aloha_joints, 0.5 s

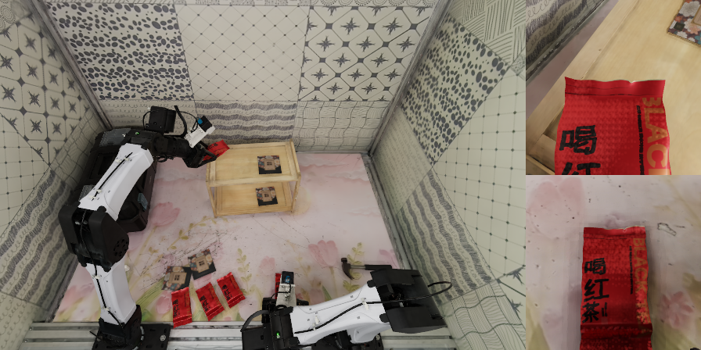R joints 98 80 40 -59 37 104, 78 -127 65, 60 -5 -80, -8 -100 0, 78. L joints -12 113 115 -51 33 32, 481 112 265, 42 -65 -63, -84 -55 1, 50. Camera -104 -49 882, 63 -2 -78, -1 -100 2
[-0.213, 1.975, 2.008, -0.883, 0.572, 0.566, 0.53, 1.711, 1.388, 0.694, -1.024, 0.654, 1.810, 0.84]

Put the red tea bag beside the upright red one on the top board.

[-0.268, 2.072, 2.096, -0.850, 0.531, 0.516, 0.47, 1.594, 1.393, 0.611, -0.848, 0.665, 1.668, 0.84]
